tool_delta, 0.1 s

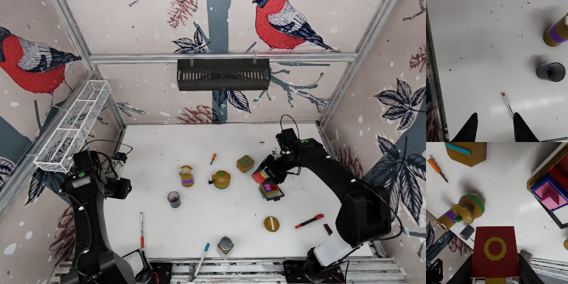R 182 734 427, -56 83 3, 64 45 -62, 44. L -329 690 358, 6 91 42, 99 1 -16, 40. Camera 883, -1 77 64, 100 1 0

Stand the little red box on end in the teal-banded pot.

R522531480486495547489 L500500500500500500501
